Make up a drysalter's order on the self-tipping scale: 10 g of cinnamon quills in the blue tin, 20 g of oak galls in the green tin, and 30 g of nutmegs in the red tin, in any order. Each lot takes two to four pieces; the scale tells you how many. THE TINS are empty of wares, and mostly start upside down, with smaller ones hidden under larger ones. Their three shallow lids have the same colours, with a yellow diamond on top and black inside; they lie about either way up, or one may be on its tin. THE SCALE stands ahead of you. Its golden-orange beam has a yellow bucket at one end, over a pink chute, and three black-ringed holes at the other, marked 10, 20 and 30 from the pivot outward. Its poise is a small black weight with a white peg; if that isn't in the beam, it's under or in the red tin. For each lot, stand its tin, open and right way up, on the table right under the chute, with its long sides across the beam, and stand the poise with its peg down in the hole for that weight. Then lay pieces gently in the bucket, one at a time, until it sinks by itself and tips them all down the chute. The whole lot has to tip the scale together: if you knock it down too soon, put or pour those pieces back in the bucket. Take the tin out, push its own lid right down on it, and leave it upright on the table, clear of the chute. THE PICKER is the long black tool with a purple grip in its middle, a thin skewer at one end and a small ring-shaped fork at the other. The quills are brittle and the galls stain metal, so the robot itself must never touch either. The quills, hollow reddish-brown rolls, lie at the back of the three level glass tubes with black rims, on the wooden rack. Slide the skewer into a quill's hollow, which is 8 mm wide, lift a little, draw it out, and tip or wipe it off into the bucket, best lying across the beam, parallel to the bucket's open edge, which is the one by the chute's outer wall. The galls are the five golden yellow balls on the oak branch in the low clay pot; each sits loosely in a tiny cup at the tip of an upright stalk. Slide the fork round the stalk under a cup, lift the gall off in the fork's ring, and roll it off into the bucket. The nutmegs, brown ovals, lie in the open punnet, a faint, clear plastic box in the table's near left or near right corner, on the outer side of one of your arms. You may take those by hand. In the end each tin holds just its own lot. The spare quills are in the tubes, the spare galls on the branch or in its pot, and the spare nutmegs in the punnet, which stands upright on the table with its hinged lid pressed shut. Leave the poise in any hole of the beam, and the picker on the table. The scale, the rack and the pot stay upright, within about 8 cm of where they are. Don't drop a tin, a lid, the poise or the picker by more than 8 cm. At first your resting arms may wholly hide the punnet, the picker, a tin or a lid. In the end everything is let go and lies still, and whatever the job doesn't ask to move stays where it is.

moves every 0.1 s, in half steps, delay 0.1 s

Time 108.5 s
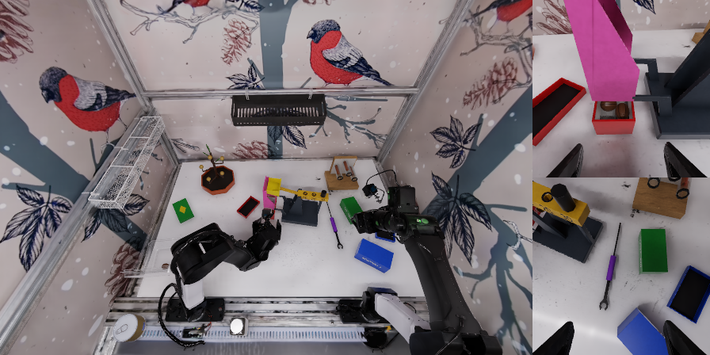C550 R581673345486582555597500525076 L498713363517539591598498482067

L492520501
L494514501
L494516501
L494518499499502506500
